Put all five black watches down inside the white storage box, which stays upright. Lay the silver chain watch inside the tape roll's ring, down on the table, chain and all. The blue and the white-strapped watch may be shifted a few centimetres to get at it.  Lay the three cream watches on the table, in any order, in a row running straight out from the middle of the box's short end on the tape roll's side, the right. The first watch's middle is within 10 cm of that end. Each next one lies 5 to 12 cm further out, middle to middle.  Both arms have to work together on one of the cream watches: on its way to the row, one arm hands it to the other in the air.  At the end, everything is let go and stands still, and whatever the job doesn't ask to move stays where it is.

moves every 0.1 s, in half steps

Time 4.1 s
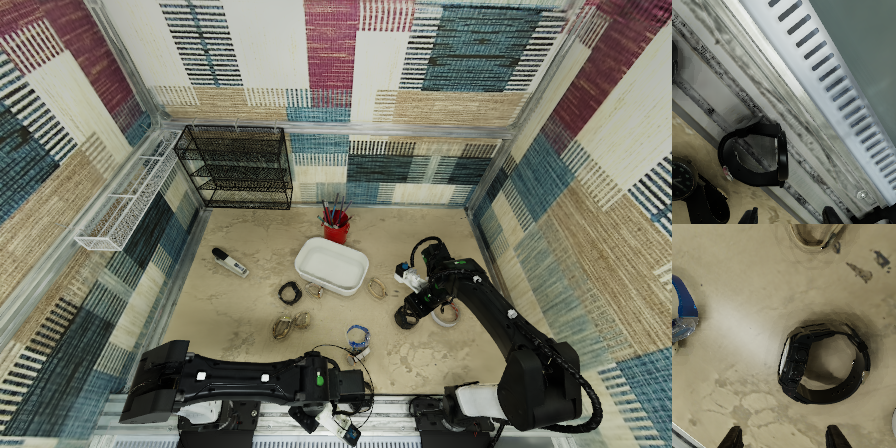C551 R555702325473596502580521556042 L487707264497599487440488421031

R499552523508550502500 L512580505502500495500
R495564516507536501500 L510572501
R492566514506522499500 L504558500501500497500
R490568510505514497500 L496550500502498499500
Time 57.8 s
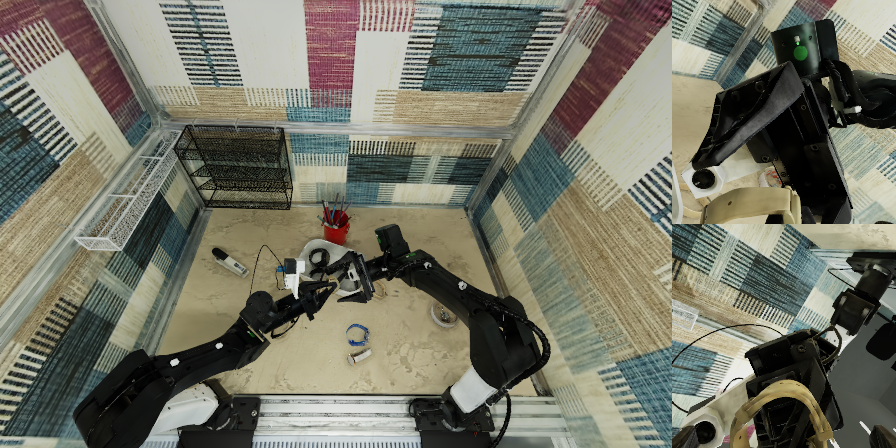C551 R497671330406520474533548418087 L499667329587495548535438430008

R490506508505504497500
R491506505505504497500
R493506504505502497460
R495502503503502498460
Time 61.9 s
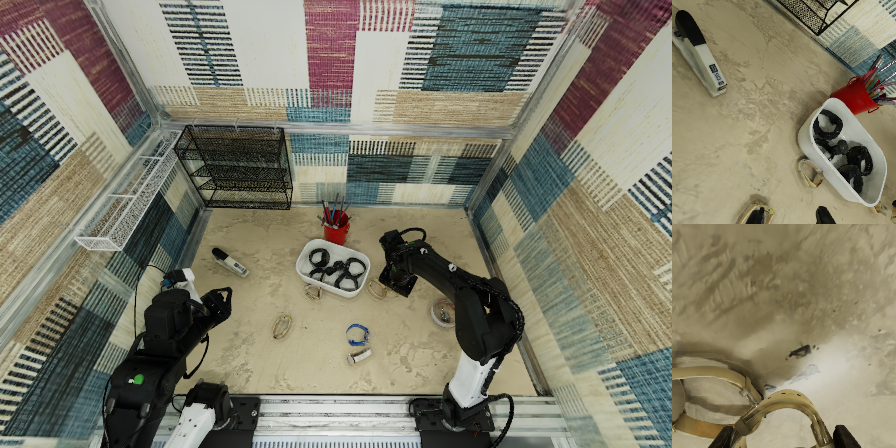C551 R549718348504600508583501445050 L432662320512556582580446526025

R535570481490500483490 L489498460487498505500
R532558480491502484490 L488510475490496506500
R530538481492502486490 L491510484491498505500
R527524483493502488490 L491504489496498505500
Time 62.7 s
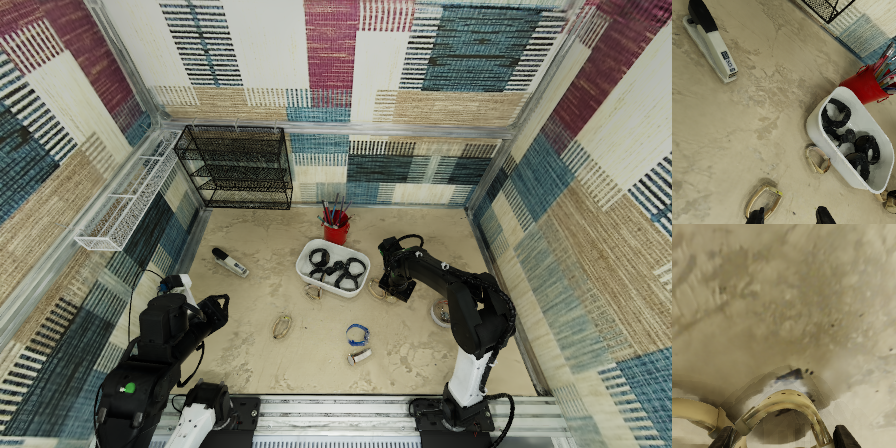C551 R550724348506600507583498445050 L431663316511561579581448529025

R527518483493502488518 L495496498
R525518484491502489518 L497496499
R523518483491502489517
R511518491496500493500
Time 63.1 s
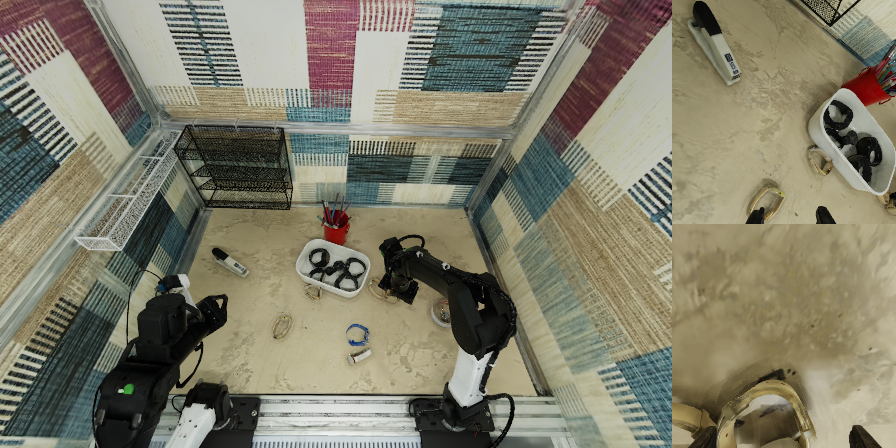C551 R552724346509599505583495445066 L431663316510561579581449529025

R511518491497500495500
R511518491497500495500
R511518491497500495500
R520494478486498492500
R529466461477498488500
R517426493486488492500
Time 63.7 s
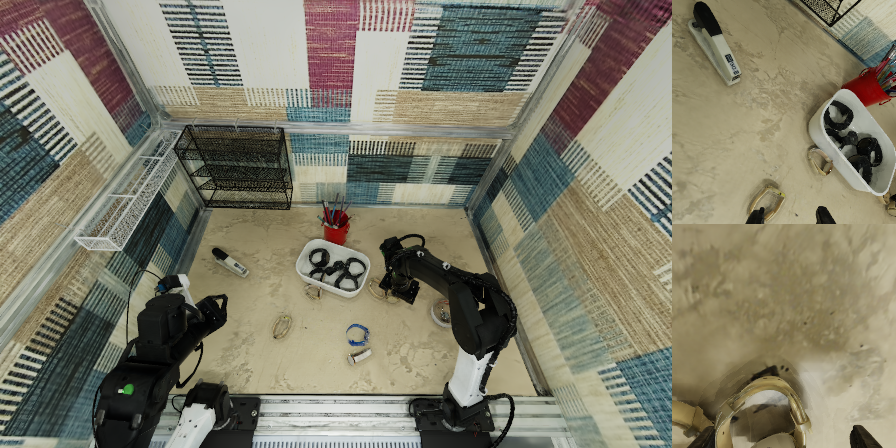C551 R553722346510599503584493446067 L431663316510561579581449529025

R501388527500480496500
R451396523509454500495
R414424493506434499495
R387458453500416496493
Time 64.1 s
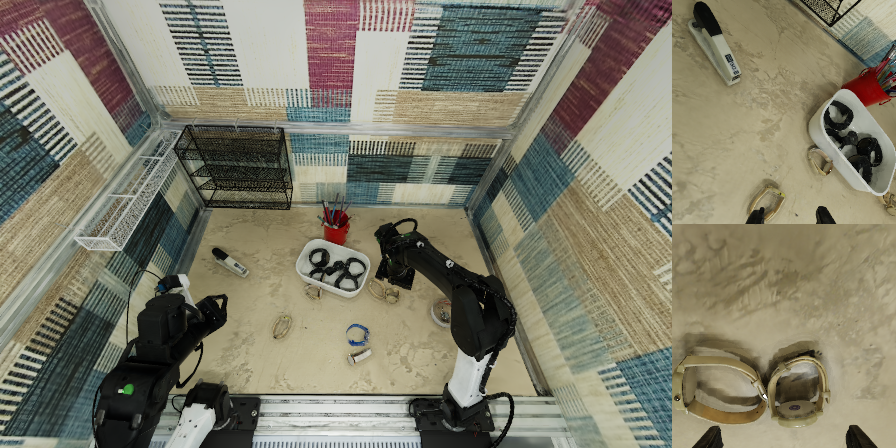C551 R548711352509599509591495459063 L431663316510561579581449529025

R369468442501408497495
R374466451506408499493
R376466459507410501495
R375466464510410501493
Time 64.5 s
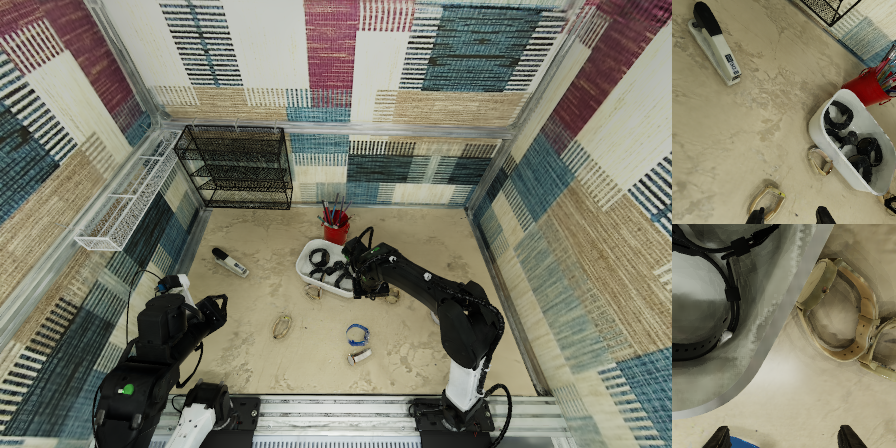C551 R524710340506599512599493512054 L431663316510561579581449529025

R369466470511408503495
R370478467510406501493
R370488465508406498495
R370492460509406495493
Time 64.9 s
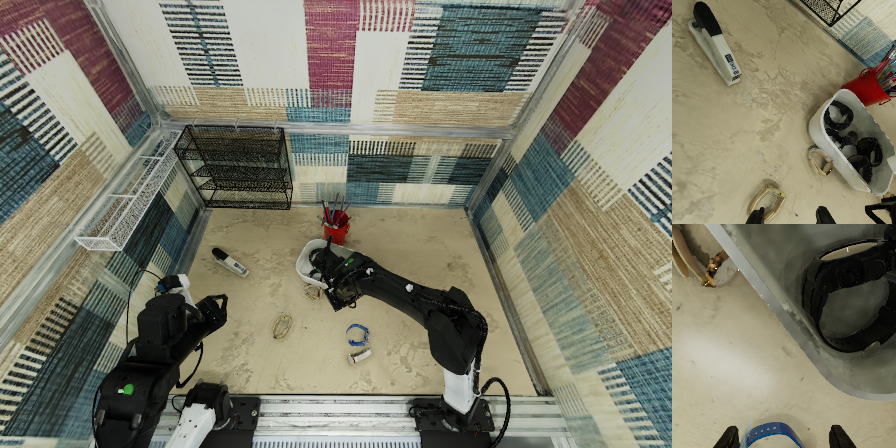C551 R503708335497598517583492556045 L431663316510561579581449529025

R370490460510406497495
R369486458510406497493
R374486458510406497495
R374486458509412500493
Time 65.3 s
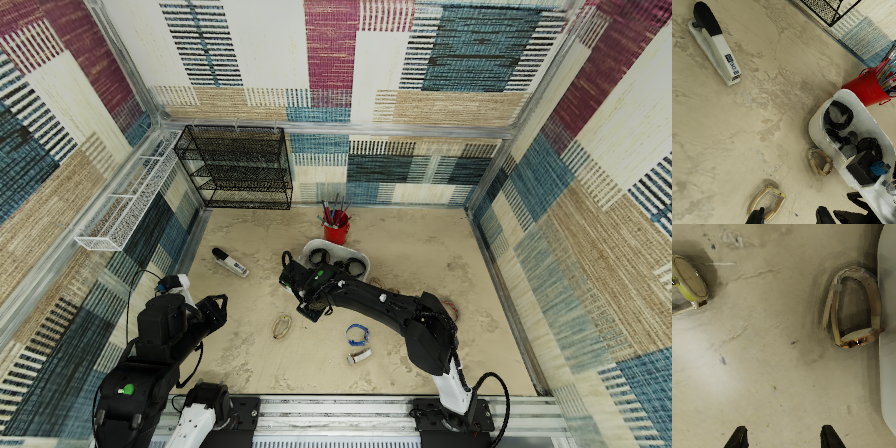C551 R481707329489597520549488587036 L431663316510561579581449529025

R376490454508416498500
R395490460504434500500
R411490467504448503500
R453492473500468500500
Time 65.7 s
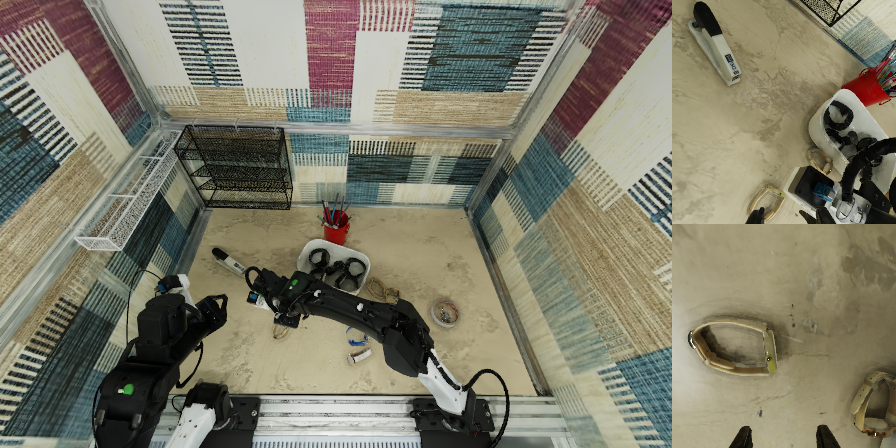C551 R464706325481596521519482597033 L431663316510561579581449529025

R480492481497482499500
R495494482495490498500
R496494484495494498500
R494494485496496500500
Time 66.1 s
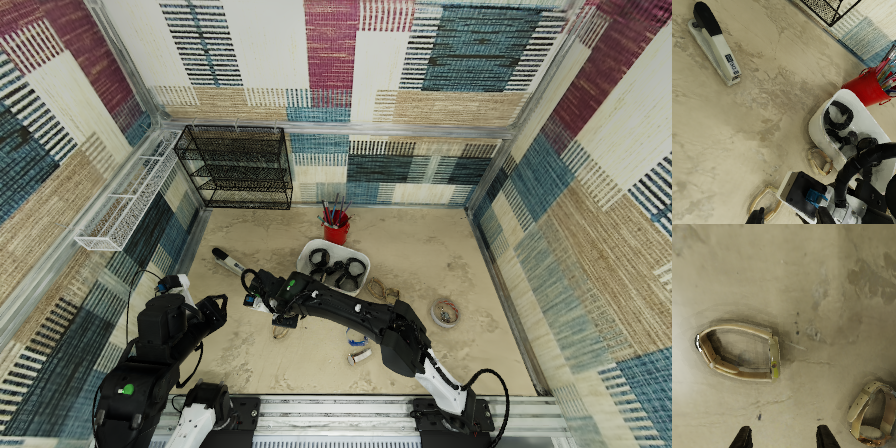C551 R463706325481596521515481597033 L431663316510561579581449529025

R494496485494496501500
R495498487496496500500
R496500489
R495500491
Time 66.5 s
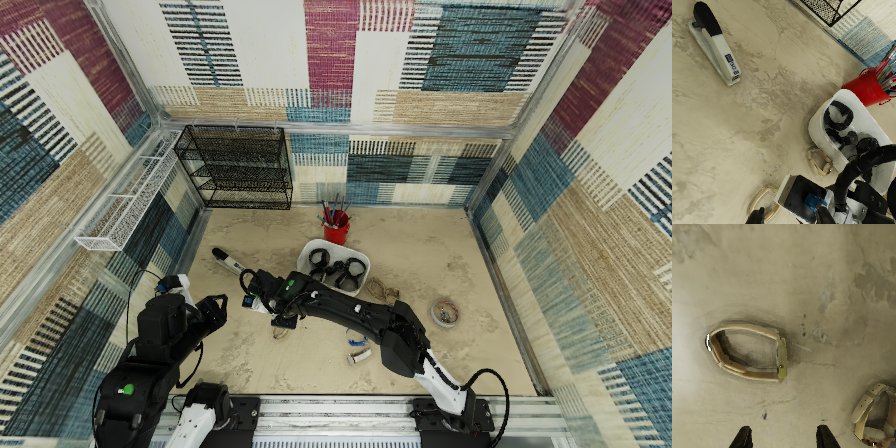C551 R463705323481596519513483598033 L431663316510561579581449529025

R498500497
hold
hold
hold
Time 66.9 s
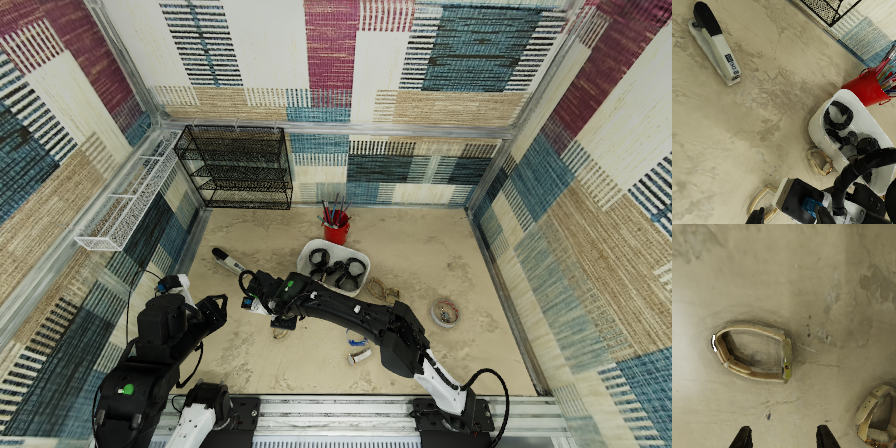C551 R462705323481596518513484598033 L431663316510561579581449529025

R490520510503500505500
R481540520505500509500
R482566521503500505500
R488582520
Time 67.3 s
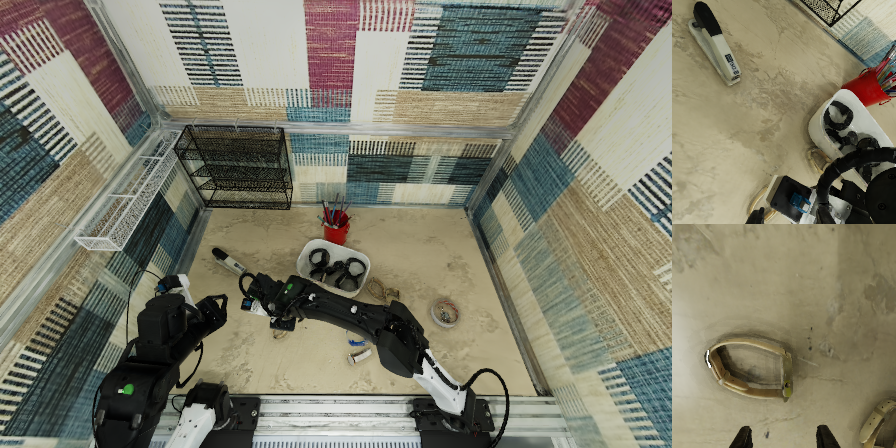C551 R460711324479596519512483598033 L431663316510561579581449529025

R490580519500502500500
R492572518
R492556518501502502500
R498548517500502500500
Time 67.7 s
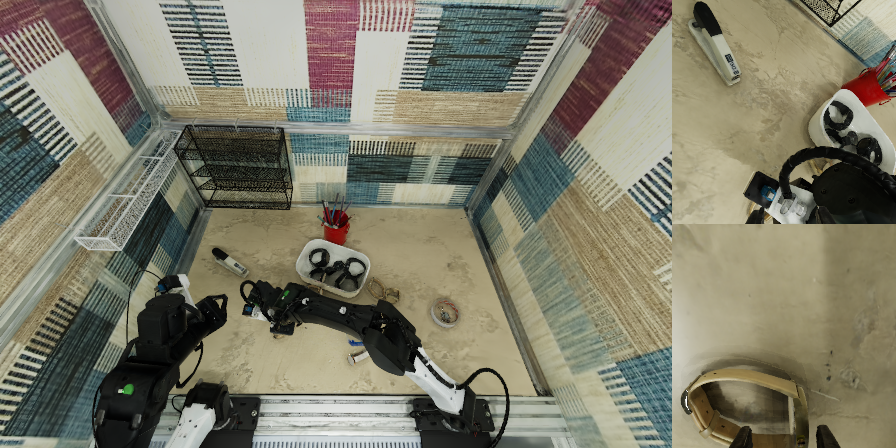C551 R459721324480596519511483598033 L431663316510561579581449529025

R502532515
R505522513
R506512510
R504506511
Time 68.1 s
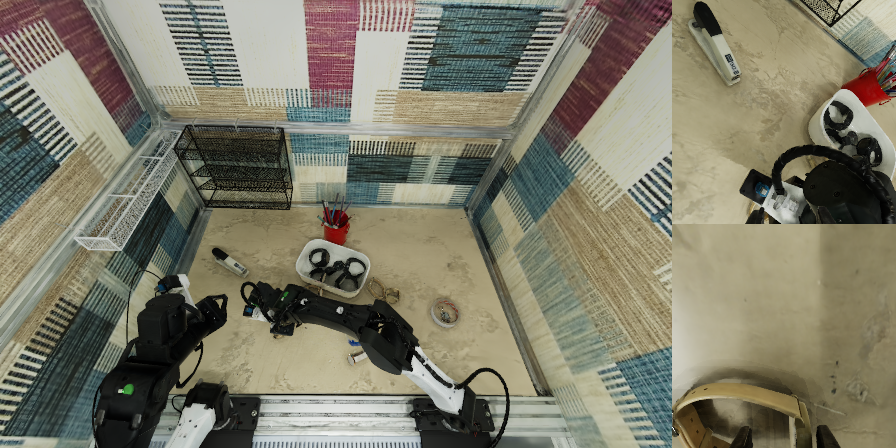C551 R458724325481596518511484598033 L431663316510561579581449529025

R506506510
R506506510
R507506508500502500467
R505506504500502500467
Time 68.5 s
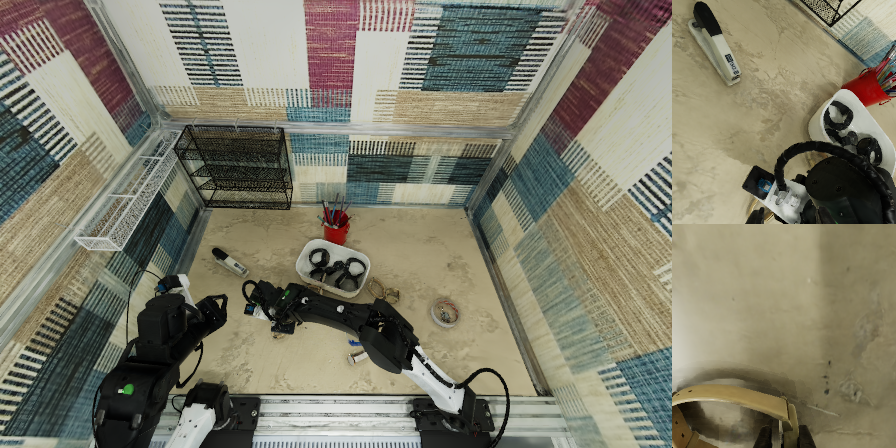C551 R459724326480596518512484598010 L431663316510561579581449529025

R503504501500502500487
R502504499500500500494
R502504499502500499494
R501506497502500499494
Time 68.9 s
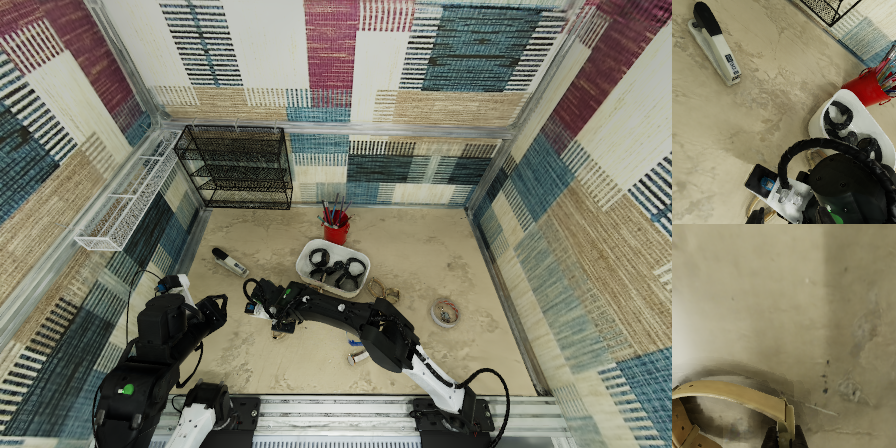C551 R459724326479596517512485598007 L431663316510561579581449529025

R513482490499500494494
R524458486496498489494
R521412500502498499494
R511366519510496513494
R556376531512498514494
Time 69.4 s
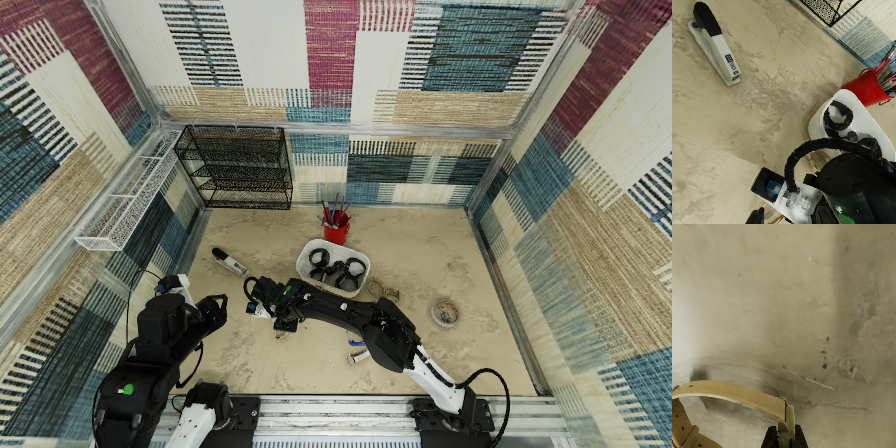C551 R462719326482597516511486598007 L431663316510561579581449529025

R605390536511500512494
R648420532507502508494
R655450532506500506494
R645468529506498506494
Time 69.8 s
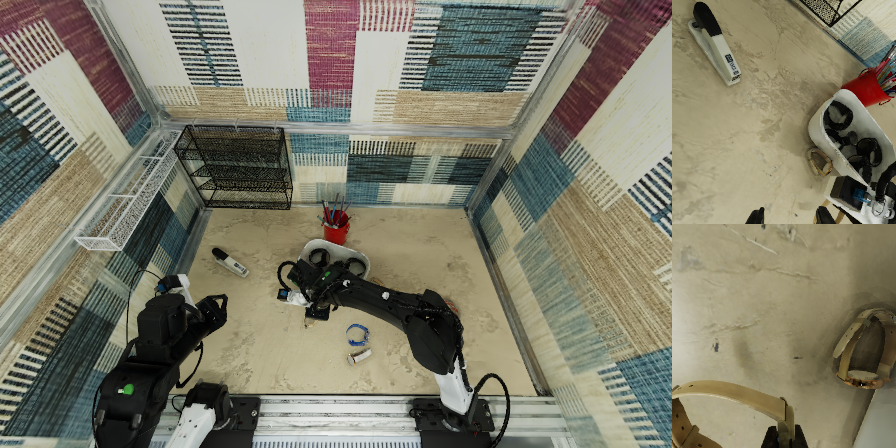C551 R488712331484597517514486598007 L431663316510561579581449529025

R638474526507496508494
R634470526507494508494
R632466527508492510494
R633464529508492510494
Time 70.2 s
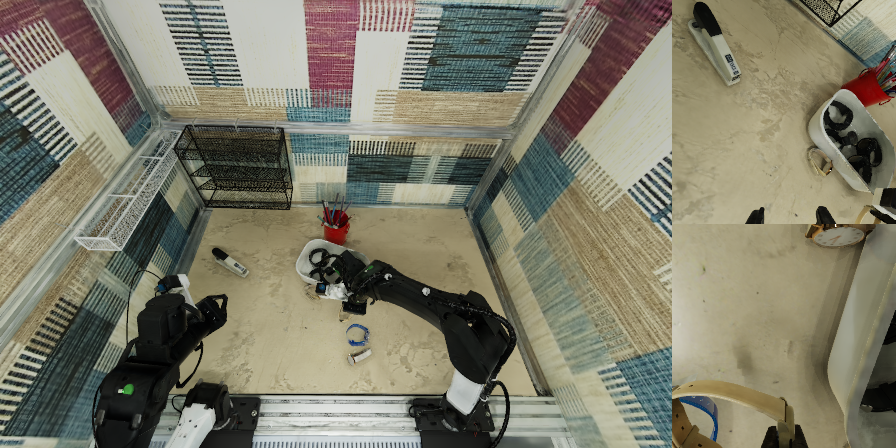C551 R514712335485598516517487598007 L431663316510561579581449529025

R635470525507492508494
R636474523508492507494
R635478521507490505494
R636478523507490505494
